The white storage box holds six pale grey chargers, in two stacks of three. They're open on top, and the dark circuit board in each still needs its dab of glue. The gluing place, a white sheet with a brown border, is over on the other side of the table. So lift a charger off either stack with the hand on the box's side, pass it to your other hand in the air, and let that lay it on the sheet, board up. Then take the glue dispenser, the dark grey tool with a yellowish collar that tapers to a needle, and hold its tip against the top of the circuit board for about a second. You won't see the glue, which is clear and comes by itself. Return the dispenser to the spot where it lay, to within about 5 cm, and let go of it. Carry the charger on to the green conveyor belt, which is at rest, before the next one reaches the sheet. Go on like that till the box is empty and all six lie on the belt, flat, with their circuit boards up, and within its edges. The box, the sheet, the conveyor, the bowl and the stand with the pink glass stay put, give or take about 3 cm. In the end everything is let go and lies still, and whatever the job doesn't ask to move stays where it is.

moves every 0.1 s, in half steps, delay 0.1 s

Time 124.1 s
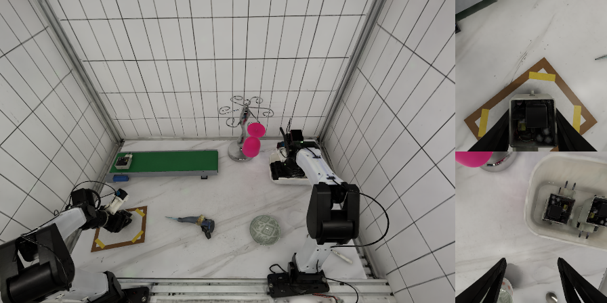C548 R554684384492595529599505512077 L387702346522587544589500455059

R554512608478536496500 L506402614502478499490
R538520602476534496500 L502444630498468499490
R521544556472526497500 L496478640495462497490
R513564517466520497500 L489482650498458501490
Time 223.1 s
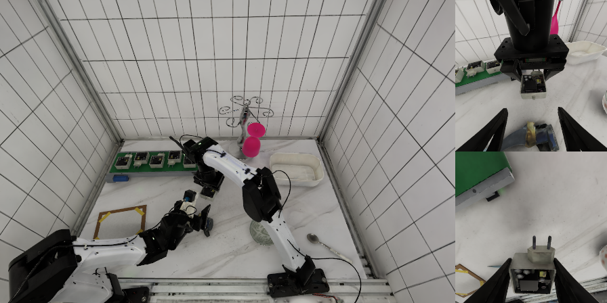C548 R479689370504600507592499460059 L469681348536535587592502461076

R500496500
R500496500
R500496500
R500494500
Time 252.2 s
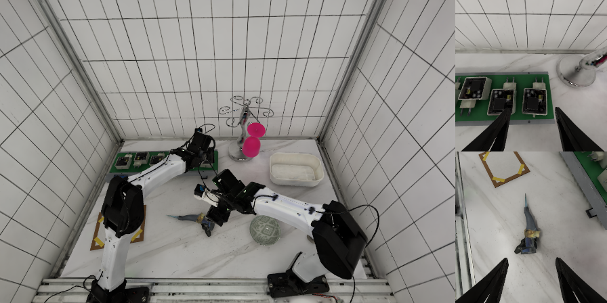C548 R478683342442580518533502595071 L467679409502568573600497500068

L500506500
L500506500
L501506502
L501506502
L501504502
L501506502
L501504502
L501504502
L501504502
L501504502
L501504502
L501504502
hold
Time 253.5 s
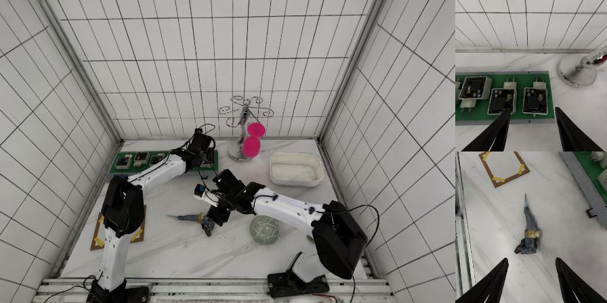C548 R478683342442580518532502595071 L467680409501568573600498501068

hold
hold
hold
hold
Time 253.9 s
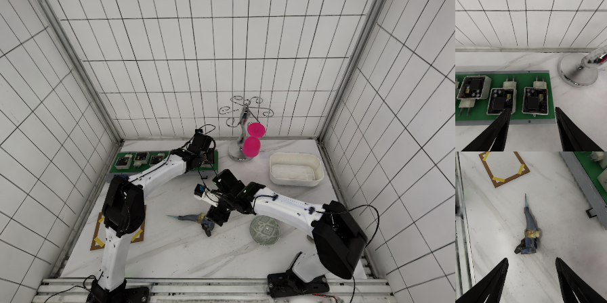C548 R478683342442580518532502595071 L467681409501569573600498501068

hold
L500496500
L500496500
hold
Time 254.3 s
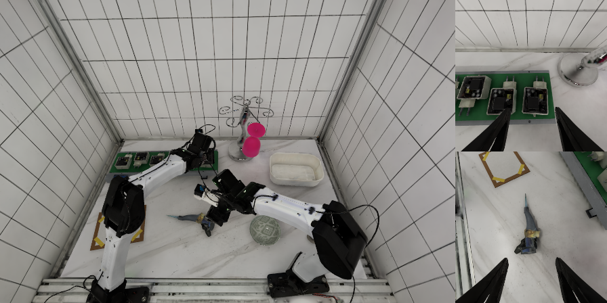C548 R478683342442580518532502595071 L467681409501569573600498501068

done
